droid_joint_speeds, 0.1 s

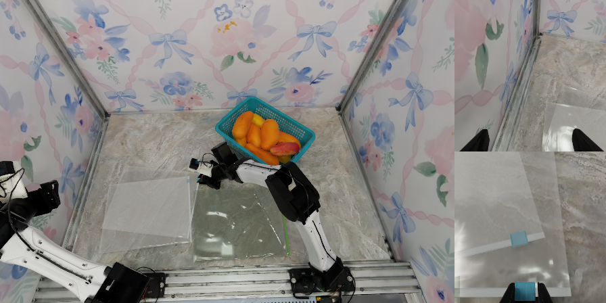R joints 38 131 86 -8 -31 -33, 375 99 13, 10 73 -68, 99 -14 -1, 18. L joints 65 61 75 -59 41 33, 209 494 318, 82 21 -53, 25 -97 1, 75. Camera -85 -2 918, 55 -1 -84, -3 -100 -1

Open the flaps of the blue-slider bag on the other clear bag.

[0.00, 0.00, 0.00, -0.02, 0.02, -0.02, 0.85, 0.00, 0.00, 0.00, 0.00, 0.00, 0.00, 0.20]
